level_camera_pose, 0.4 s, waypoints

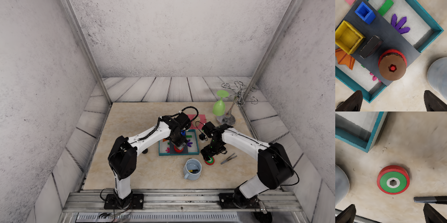R 262 808 371, 2 100 -4, 86 0 50, 90. L 59 747 427, 18 96 20, 71 1 -70, 77. Camera 886, 0 74 67, 100 0 0
R566702343502600496586500550090 L515687357518596520571501430077

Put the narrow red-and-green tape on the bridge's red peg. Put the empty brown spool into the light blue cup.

R567703343501600500586500551090 L516687358514598515572500431078
